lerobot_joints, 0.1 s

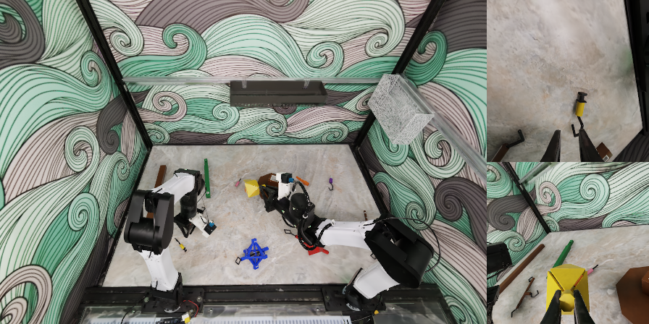R joints 44 91 34 50 6 26, 336 -9 182, 79 60 -11, 52 -75 -41, 12. L joints -9 104 68 -79 -3 109, 213 279 59, -41 13 -90, -78 46 42, 20. Camera -135 75 876, 65 -1 -76, -1 -100 1
{"right_j1.pos": 43.5, "right_j2.pos": 90.9, "right_j3.pos": 34.1, "right_j4.pos": 49.6, "right_j5.pos": 5.7, "right_j6.pos": 25.6, "right_grip.pos": 13, "left_j1.pos": -9.1, "left_j2.pos": 104.4, "left_j3.pos": 68.1, "left_j4.pos": -79.4, "left_j5.pos": -3.1, "left_j6.pos": 109.0, "left_grip.pos": 22}

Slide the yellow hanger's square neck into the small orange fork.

{"right_j1.pos": 41.4, "right_j2.pos": 90.5, "right_j3.pos": 30.8, "right_j4.pos": 61.0, "right_j5.pos": 3.8, "right_j6.pos": 39.0, "right_grip.pos": 0, "left_j1.pos": -9.8, "left_j2.pos": 102.5, "left_j3.pos": 66.0, "left_j4.pos": -81.8, "left_j5.pos": -9.0, "left_j6.pos": 111.5, "left_grip.pos": 23}
